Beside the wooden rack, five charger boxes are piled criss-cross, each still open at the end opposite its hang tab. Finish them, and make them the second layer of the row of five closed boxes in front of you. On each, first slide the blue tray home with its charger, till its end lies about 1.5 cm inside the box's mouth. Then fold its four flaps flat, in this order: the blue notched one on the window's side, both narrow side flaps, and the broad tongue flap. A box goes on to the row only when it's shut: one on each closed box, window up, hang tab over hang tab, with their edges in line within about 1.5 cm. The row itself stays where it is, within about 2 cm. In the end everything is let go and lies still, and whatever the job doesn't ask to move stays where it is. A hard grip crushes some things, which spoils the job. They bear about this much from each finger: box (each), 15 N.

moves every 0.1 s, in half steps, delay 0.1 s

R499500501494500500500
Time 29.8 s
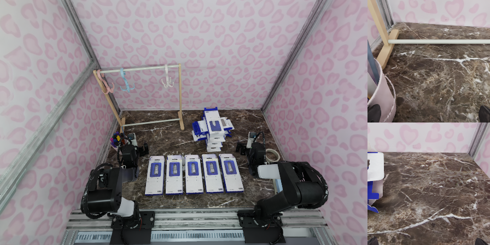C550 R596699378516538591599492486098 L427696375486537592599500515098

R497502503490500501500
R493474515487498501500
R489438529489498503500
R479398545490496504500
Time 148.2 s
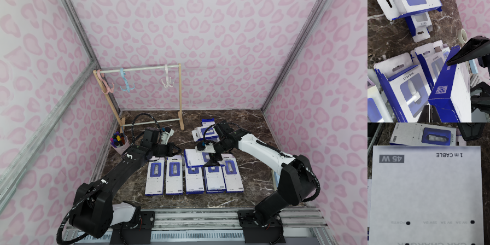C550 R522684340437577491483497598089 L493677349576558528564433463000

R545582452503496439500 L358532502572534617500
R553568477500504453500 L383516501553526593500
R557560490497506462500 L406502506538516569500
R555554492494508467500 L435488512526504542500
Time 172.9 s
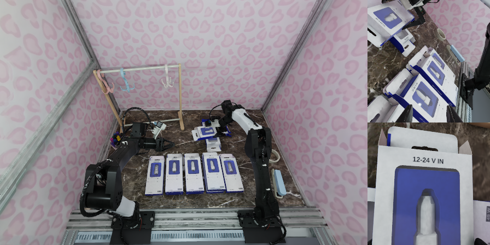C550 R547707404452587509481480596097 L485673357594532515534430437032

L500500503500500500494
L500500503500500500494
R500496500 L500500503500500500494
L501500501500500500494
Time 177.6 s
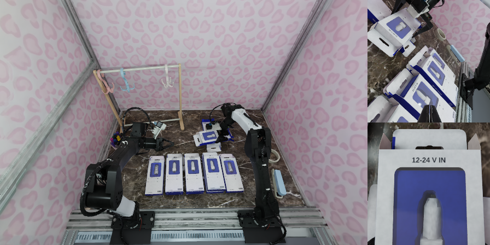C550 R549708394456589492481499598097 L485673358594532515534430437000

R500504497
R501504499
R500504497
R500504497
R501504499
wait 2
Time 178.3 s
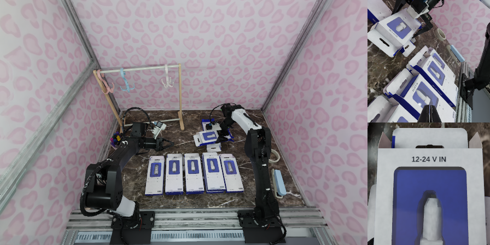C550 R549709393456589492482500598097 L485673358594532515534430437000

hold
R499500501501498501495
R499500501501498501495
R499502501501498501494
R499502501500500500494
R499500501500500500495
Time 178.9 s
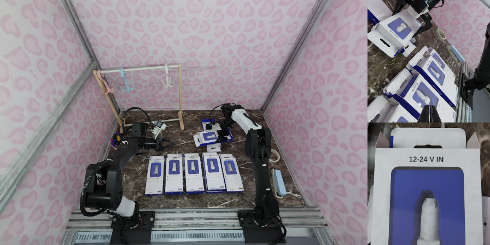C550 R549709393456589492482500598091 L485673358594532515534430437000

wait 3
R500496503
R500490503503502500500
R500474500501510499500
R500458497499520496500
R498440483485546490500
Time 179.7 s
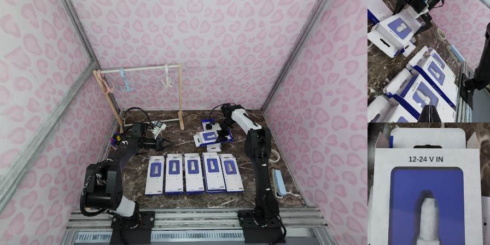C550 R549709393456589492482500598089 L485673358594532515534430437000

R497420470475570482500
R494406453464598474500
R493398443457618469500
R495402436456632465500
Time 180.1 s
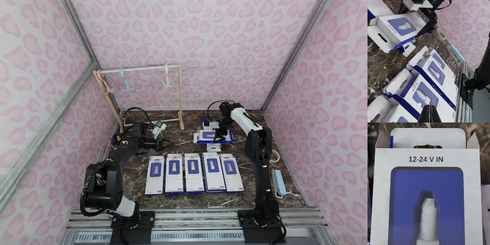C550 R547702389462592492515515598089 L485673358594532515534430437000

R500410434454640463500
R506418436461646462500
R510422438469648461500
R513428441478650463500 L500500503
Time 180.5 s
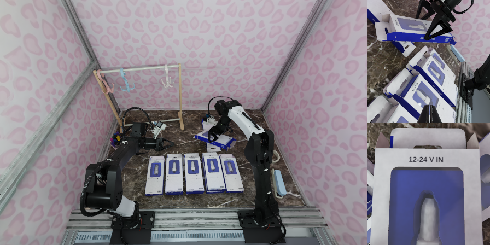C550 R545692379475596489572526564089 L485673358594532515534430437000

R514438440483652461500 L498500504501498501500
R519452438488652464500 L510506507501494507500
R521460444495654463500 L521514508500490511500
R524464444501654463500 L552518506501480518500
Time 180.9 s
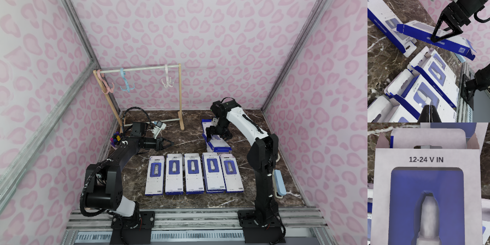C550 R545686368488599489599512500089 L485672358593533516536431437000

R525462451509654463500 L579524502499472523500
R528464451515654466500 L604508490501460513500
R532466450521652467500 L612488490504450502500
R535468456525638471500 L599468483503448486500
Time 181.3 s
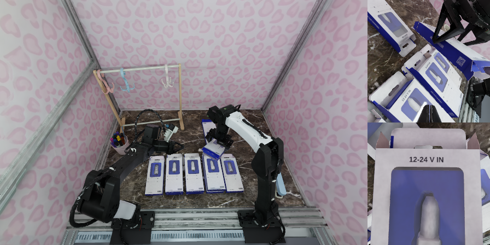C550 R546684358501600491576494435089 L501674352588542521545435438000

R532470461528622474500 L585452482504448475500
R529472475526590481500 L553458492502456473500
R524476485523564486500 L528468498499466476500
R520478498519538491500 L507482513499474484500
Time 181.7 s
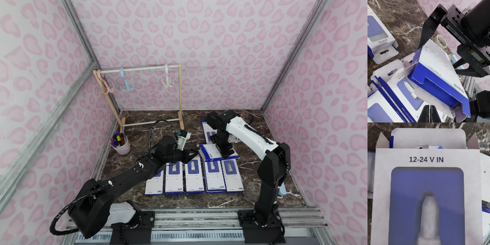C550 R548682351510599494532491406089 L517669343588536532548433443000

R518480502516520493500 L500496514500484492500
R514480506513510496500 L495502513502488496500
R513482505513504496500 L495506510500492497500
R513480505511504497500 L496508507500494497500
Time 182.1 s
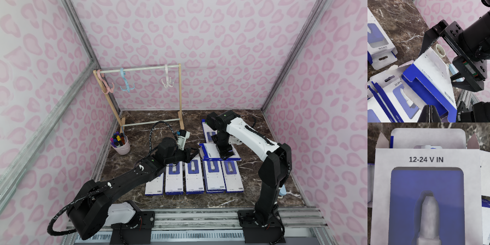C550 R549682350512599495521493403089 L517667344587532538549431447000

R513482505511502497500 L497508506501494499500
R511482503510502499500 L497508506
R508488503507500499500 L497506506
R504496504 L498502504
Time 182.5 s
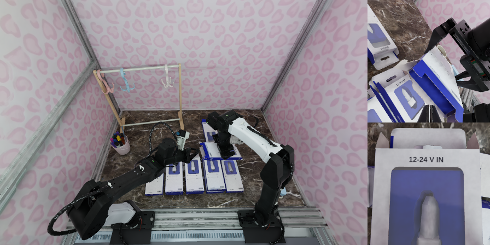C550 R550680350512599499520497402089 L517668345586532540550431448000

R501502504
R499504501
R499504501
R500504500
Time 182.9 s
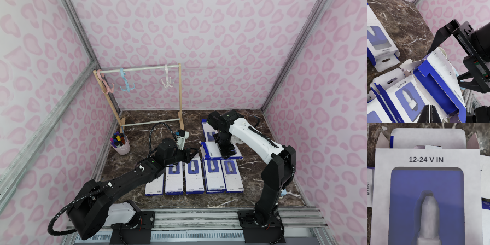C550 R550679350513599501520498402089 L517668345586531541550431448000

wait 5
R496502498 L501502499461488482500
R494502497 L503502497425476464500
R492502497500498500500 L503502494392466450500
R489502494 L503504494377462443500
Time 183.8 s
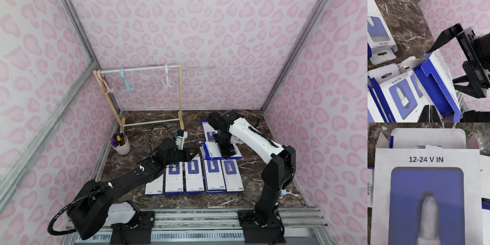C550 R550679350513599501520498402089 L517668345586531541546418465000

R485502493500494500500 L503510492410474464500
R482502490500492500500 L503516489449488484500
R476502487500490500500 L505520485473498498500
R472502482500490500500 L506522480482502504500
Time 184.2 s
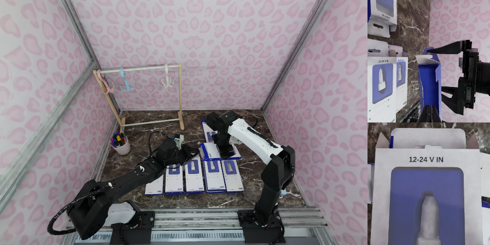C550 R548679349513599501523498403089 L518668344586531540532405505000

R469502479500488500500 L506524478483504505500
R468500478500486500500 L508526476484504507500
R469500479500488500500 L506524478487504507500
R471500481500488500500 L505522479487504507500
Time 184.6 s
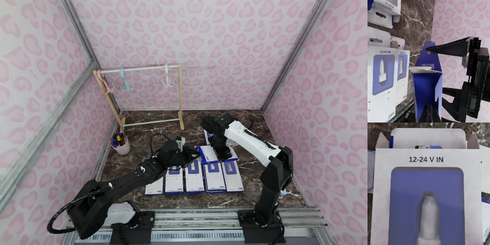C550 R544680347513599502529498404089 L519670341587534537533406509000

R476498484500490500500 L503518483489502505500
R481500485499492501500 L503514486490502504500
R483500488499494501500 L502510490493502501500
R485500490 L502506493
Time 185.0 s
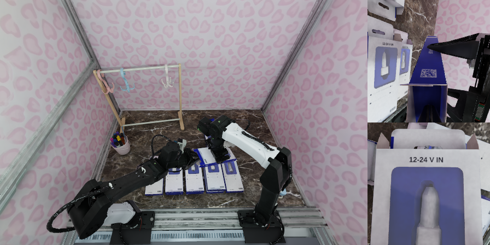C550 R541680344513599503534498406089 L520671338587536533534407513000

R489500491 L502506496
R490500493 L502504496
R492500494 L502504496
R492500494 L500504497
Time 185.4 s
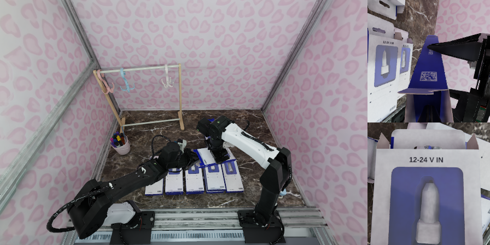C550 R540680344513599503535498406089 L520672338587536533534407513000

R492500494 L500504497
R493500496 L500504497
R494500497
R496500498
R496500498
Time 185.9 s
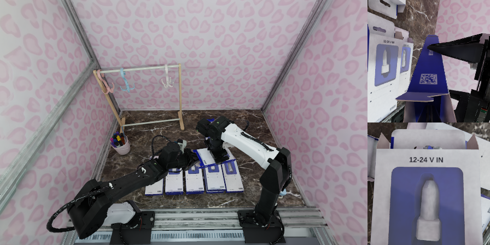C550 R540680343513599503536498407089 L520672338587537533534407514000

hold
hold
hold
hold
hold
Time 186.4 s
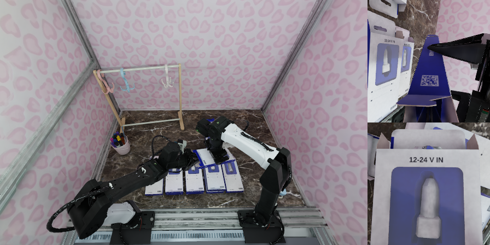C550 R539680343512599502536498407089 L520672338587537532534407514000

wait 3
R511498509500504500500 L500492506504500499500
R519498515500508500500 L500486511509498497500
R536498526500516500500 L494476525513496493500
R551498537501522499500 L489466538519492491500
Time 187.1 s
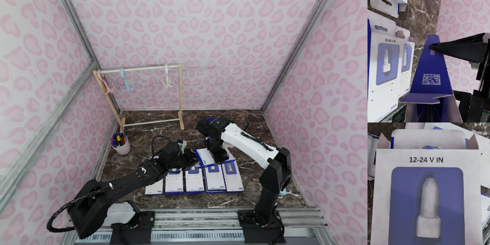C550 R540680343512599502534498406089 L520672338587537532535407515000

R554500537501522499500 L485458548522488488500
R546500528501518499500 L480452552520486486500
R525500515500508497500 L486442546519486479500
R511500506 L492432541518488475500
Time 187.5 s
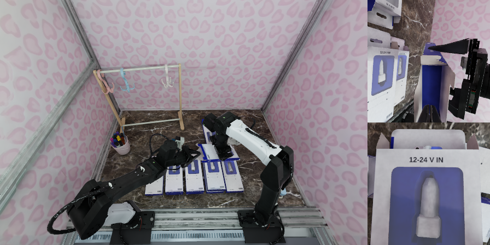C550 R546679348512599501524498403089 L518669343587532538530405512000

R497500497500496497500 L502428526515492472500
R490500490500492497500 L507432516512494472500
R483500483500490497500 L510450507508498479500
R478502480500486497500 L511466497506500486500
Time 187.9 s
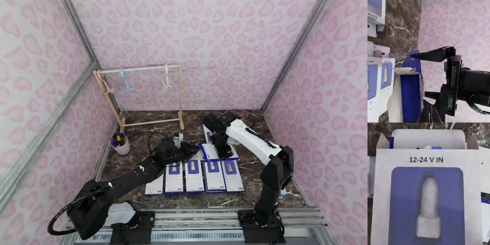C550 R546679348512599501525498403089 L518663346588523542522403509000

R483502483500490497500 L509488495504502496500
R490502487500492497500 L506502494501502501500
R502502496500498497500 L497514500501500507500
R510502502 L491524503500498514500
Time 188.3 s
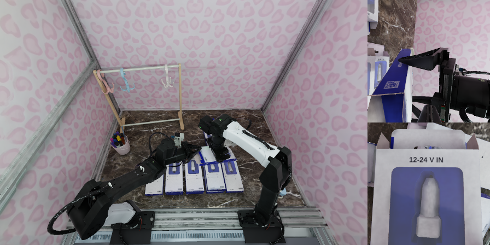C550 R541679345512599502531498405089 L519661345589520541519402508000

R517502506500504497500 L487536504498500518500
R518502508 L484540504499498520500
R514502506 L486538502499500520500
R511502503 L486538500498500518500
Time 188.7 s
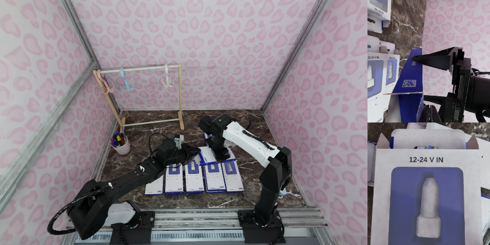C550 R541679345512599502531498405089 L518666344587528540526404511000

R504500499500498497500 L489534497497500517500
R499500496501496499500 L493530493494502514500
R493500490501494499500 L497524491494502511500
R488500487501492499500 L500520489494502508500
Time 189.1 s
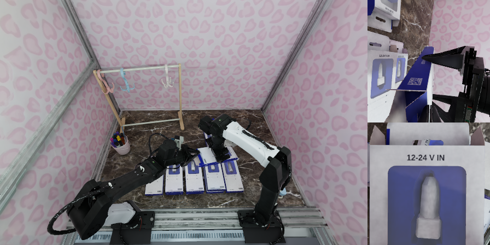C550 R542679345512599501531497405089 L518669343586533539530405512000

R490500490501492499500 L502512493497502506500
R492500491 L503506494
R504502504498502504500 L500498503504500502500
R518502516498508504500 L497490511508498500500
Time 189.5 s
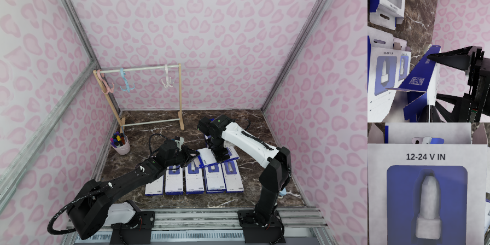C550 R542679345515599503532498405089 L518670342586534537532406513000

R528502523500514506500 L494488517510496499500
R535502528500516506500 L492484521513496499500
R530500523501512501500 L494486520511496497500
R519500515501506501500 L492484518510496499500
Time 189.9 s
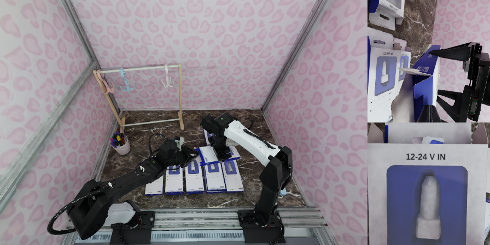C550 R544679347513599501527497404089 L518670342586534538532406512000

R510500507 L495486515509496497500
R508500506 L497486514509498497500
R508500506 L498486513509498497500
R510500507 L498486513509498497500
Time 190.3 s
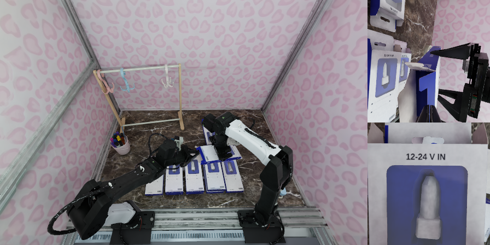C550 R546679348513599500525497403089 L517670343586534538532406512000

R510500507 L498486510509498497500
R508500506 L500488508507498499500
R507500502 L500490506
L500494503
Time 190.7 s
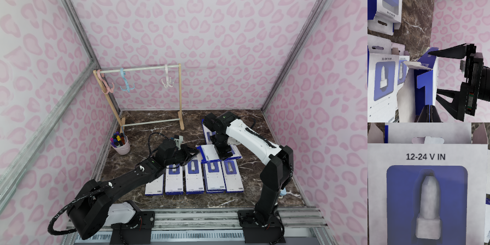C550 R546679349512599501524498403089 L517669344586533540531406510000

R503500497 L500494503
R503498497 L500494503
R503498497 L501496501
R503498497 L501496501
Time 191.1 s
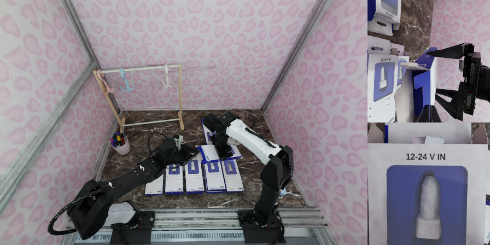C550 R546680349512599501525497403089 L517669344586532540531405509000

R501496499
R501496501
R501496501
hold
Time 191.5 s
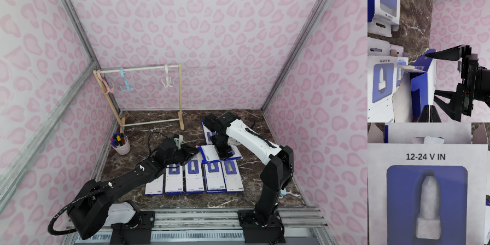C550 R547680348512599500525497403089 L517668345586532540531405509000

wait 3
R497500500498500504500 L500496500500500497500
R493500498498498510500 L500492503500498494500
R489500497497498517500 L501484507499498490500
R485502493492496524500 L500476508499496487500
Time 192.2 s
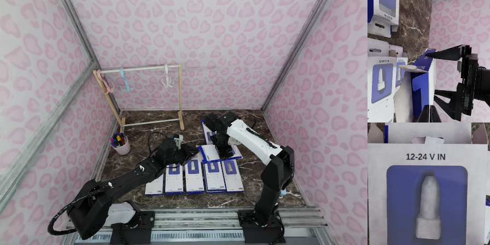C550 R547679349511599501525498403089 L517668345586531541530405508000

R486502491491498522500 L500480508497496489500
R487504493492498518500 L497484508499496490500
R487506493494498514500 L497488508499496493500
R489506494495498510500 L497492506497498494500
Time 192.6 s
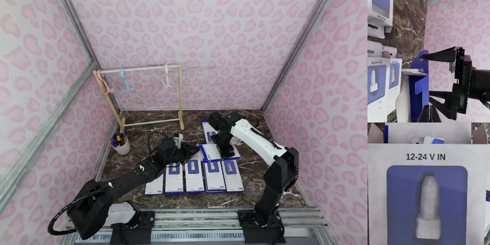C550 R547679348503600499525498403089 L517665346587527542527404508000

R490504495497498506500 L497496503
R490504495 L497498503
R493504496 L497498503
R493504496
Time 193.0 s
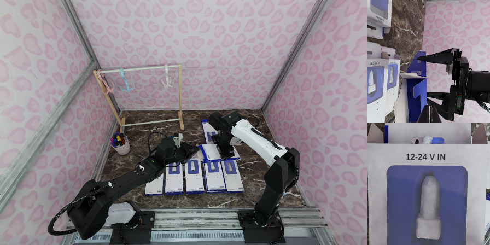C550 R546679348501600499526498403089 L517665346587527543525404509000

R494502497
R496502498
hold
hold
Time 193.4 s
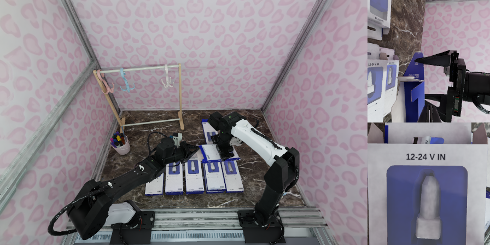C550 R546679348500600498526498403089 L517664347586526543524403509000

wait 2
R494500494500498500500 L502504496
R488500490500494500500 L503508492500502503500
R483500488500494500500 L502514490500504506500
R482500487500492500500 L503520489497504508500
R487498493 L499526487497504511500
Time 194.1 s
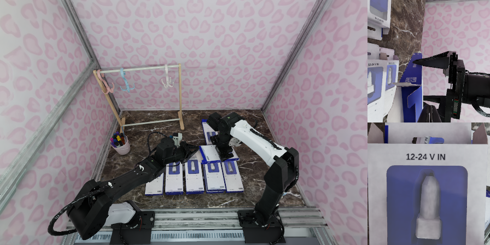C550 R544680347500600498528498404089 L517664347586526543524403509000

R494498497 L496534487495504515500
R499498499 L495536489495504515500
L496536487495504515500
R497498497 L499530487495504513500
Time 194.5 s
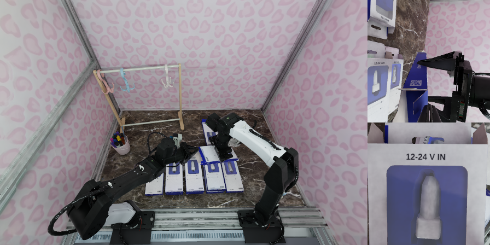C550 R544680346500600498529498404089 L516667346586529542527404510000

R496498498 L499526487495504510500
R490498493500496500500 L502526484495504510500
R485498490 L505528479494506511500
R482498487500494500500 L506528478493506510500
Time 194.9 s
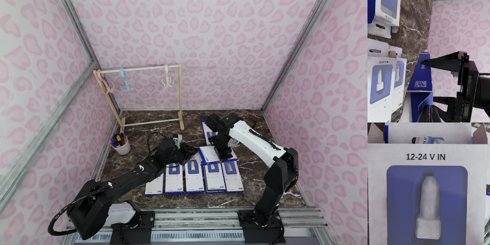C550 R543680346500600498530498405089 L516668346585531542529405511000

R482498487500494500500 L508526476493506510500
R487498493 L506522480494506508500
R493498496 L505518485496504507500
R507498507500506503500 L502510493500502506500
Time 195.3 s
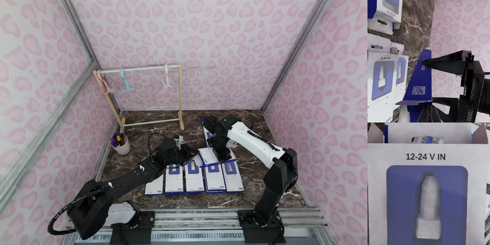C550 R541680344501600498533497406089 L517669344586533540530405512000

R519498517500512503500 L499504499503502503500
R529498525500516503500 L496500504506500503500
R537498531500518503500 L494498508507500502500
R530498523501514501500 L497498506507500502500
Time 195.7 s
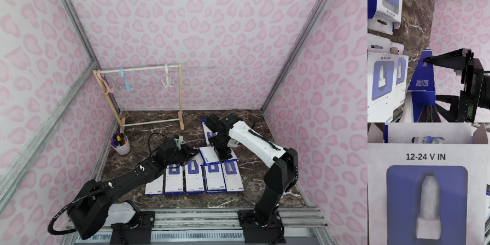C550 R544680346500600497529497404089 L517669344586533540530405512000

R518498516501510501500 L497498506
R507498507
R504498507
R504498507
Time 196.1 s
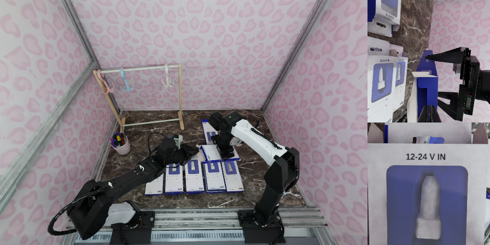C550 R546680347500600497526497403089 L517668345586532541530405511000

R504498507
R504498507
R503500506
R501498504
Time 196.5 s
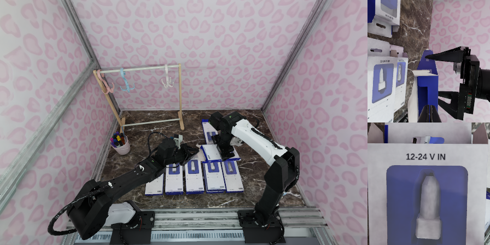C550 R546680348500600497525497403089 L517668345586532541531405509000

hold
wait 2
R496498498500498500500 L491504508499496501500
R493498496 L483504517499492501500
R486500491500494500500 L468504533499486501500
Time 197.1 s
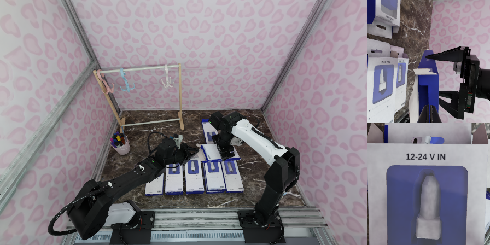C550 R547680348500600497525497403089 L516668346585532542531405509000

R479500487500492500500 L458504543500482503500
R472500482500488500500 L458506540500484503500
R467500476500486500500 L462510533497486503500
R467500476500486500500 L483514511496494504500
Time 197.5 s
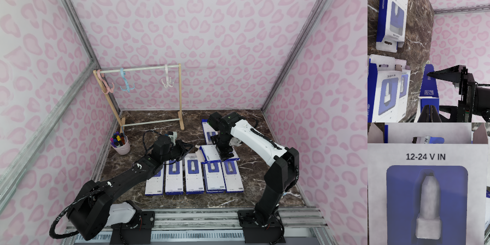C550 R545680347500600497528497404089 L510668353581532549530405511000

R468500478500486500500 L497518494493500504500
R481500485500492500500 L515518478493506504500
R490500493 L524518467490510504500
R503500503500502500500 L529516461491512503500
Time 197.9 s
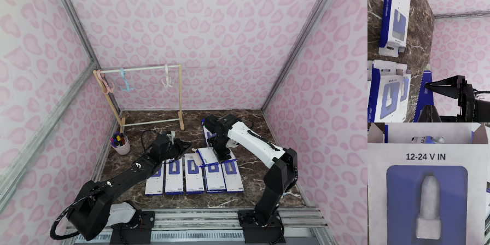C550 R541680344500600497533497406089 L509668354581532550530405511000

R510500507500504500500 L529514461491512503500
R510500507 L528514463491510503500
R511500509500504500500 L528516463490510501500
R500500500 L524518464489510503500
